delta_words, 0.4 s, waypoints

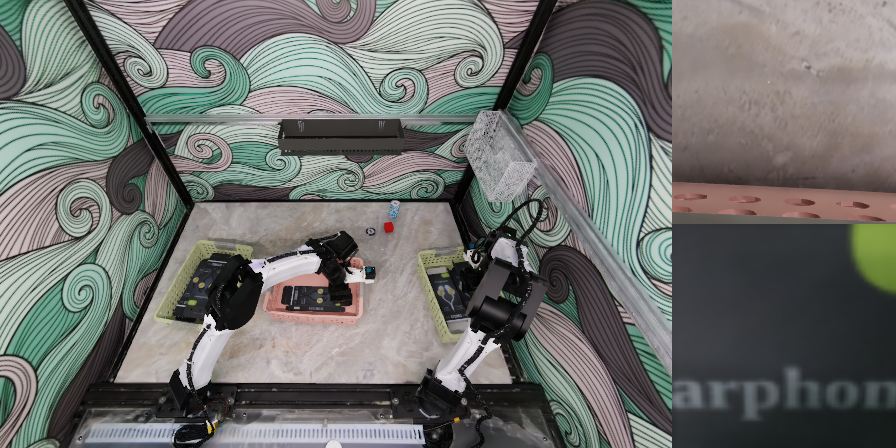R 440 825 437, 7 100 4, 99 -7 12, 70. L 35 851 444, 38 92 0, 0 0 -100, 85. Camera 883, 0 76 65, 100 1 0

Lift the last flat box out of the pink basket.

R left 3 down 11 near 13 tipaway 5 tipleft 1 close 4 L right 2 down 16 near 5 tipnear 1 close 1
